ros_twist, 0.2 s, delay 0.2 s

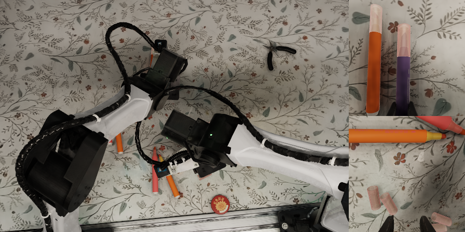R 183 -19 67, 5 9 -99, 94 32 8, 27. L 407 51 28, 51 -10 -85, -16 -99 2, 14. Camera 50 46 849, 30 -2 -96, -9 -100 -1

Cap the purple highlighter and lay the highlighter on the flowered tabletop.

right_twist: {linear: {x: -0.001, y: 0.002, z: -0.018}, angular: {x: 0.00, y: 0.01, z: -0.02}}
right_gripper: {position: 0.026}
left_twist: {linear: {x: 0.000, y: -0.002, z: 0.004}, angular: {x: -0.01, y: -0.01, z: -0.01}}
left_gripper: {position: 0.000}
